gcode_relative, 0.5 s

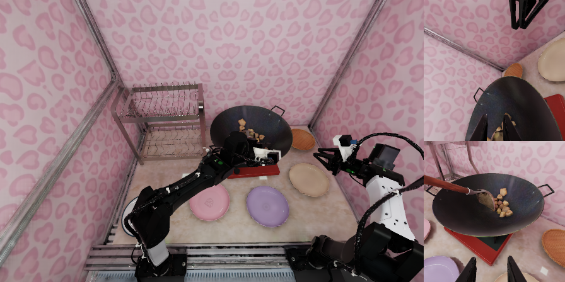R 319 -346 291, 75 60 -28, 62 -79 -2, 30. L 337 -136 326, 43 -88 -21, -58 -9 -81, 18. Camera -96 80 871, 66 0 -75, -3 -100 -3

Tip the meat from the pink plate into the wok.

T1 G91 G1 X0.2 Y-0.4 Z-0.4 A0.0 B0.0 C0.0 S31.1
T2 G91 G1 X1.8 Y-2.8 Z16.9 A-1.1 B-0.5 C0.1 S0.0
